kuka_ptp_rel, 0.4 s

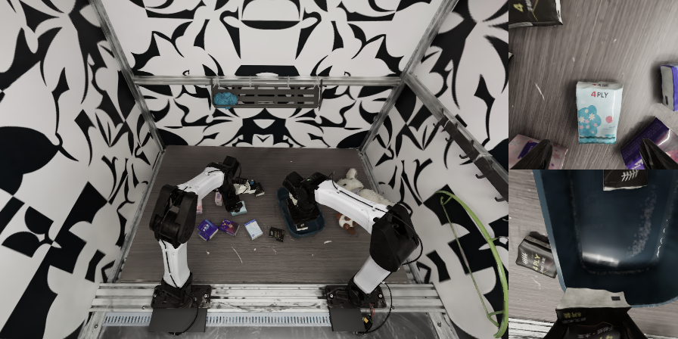R joints 37 98 76 -69 0 24, 245 -125 114, -1 -1 -100, 22 -98 1, 34. L joints -21 111 81 -53 10 50, 352 138 70, 6 -20 -98, -95 -32 1, 76. Camera -124 64 897, 62 -1 -78, 0 -100 1

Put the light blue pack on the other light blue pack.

R: PTP_REL {A1 -4.72, A2 1.96, A3 -0.28, A4 1.62, A5 -0.24, A6 -3.88}
R: GRIP(27.6)
L: PTP_REL {A1 -0.02, A2 -0.04, A3 -0.06, A4 0.13, A5 0.10, A6 -0.09}
L: GRIP(74.9)
